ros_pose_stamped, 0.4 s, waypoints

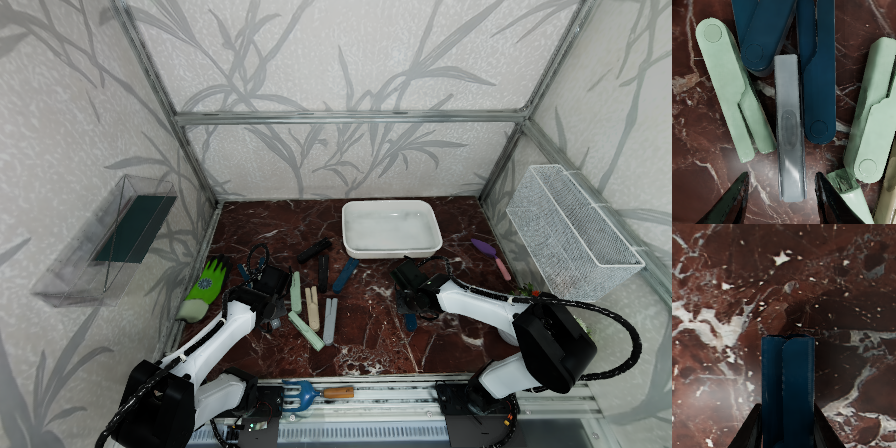R 256 -161 38, 33 0 -94, 1 -100 0, 30. L 225 267 72, 37 17 -91, 39 -92 -1, 47. Camera -121 61 882, 64 0 -77, -1 -100 -1
right_pose: {position: {x: 0.2557, y: -0.1613, z: 0.0380}, orientation: {x: -0.986, y: -0.005, z: -0.167, w: 0.001}}
right_gripper: {position: 0.0298}
left_pose: {position: {x: 0.2252, y: 0.2673, z: 0.0725}, orientation: {x: -0.959, y: -0.194, z: -0.201, w: 0.046}}
left_gripper: {position: 0.0474}

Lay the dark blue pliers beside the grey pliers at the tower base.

right_pose: {position: {x: 0.2550, y: -0.1618, z: 0.0333}, orientation: {x: -0.986, y: -0.005, z: -0.168, w: 0.001}}
right_gripper: {position: 0.0265}
left_pose: {position: {x: 0.2253, y: 0.2646, z: 0.0713}, orientation: {x: -0.947, y: -0.197, z: -0.247, w: 0.056}}
left_gripper: {position: 0.0425}
